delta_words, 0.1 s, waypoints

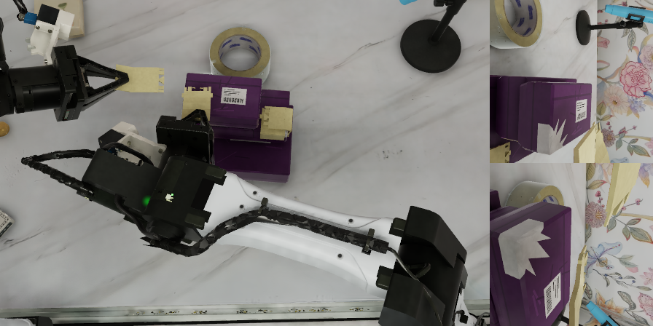R -62 644 308, 15 46 88, 1 -89 46, 2. L -175 636 364, 85 39 35, 42 -91 -2, 2. Camera 851, 0 94 35, 100 0 0

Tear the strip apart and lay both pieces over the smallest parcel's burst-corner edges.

R left 2 down 4 away 6 tipaway 3 cw 4 tipright 1 close 2 L right 0 cw 1 close 2
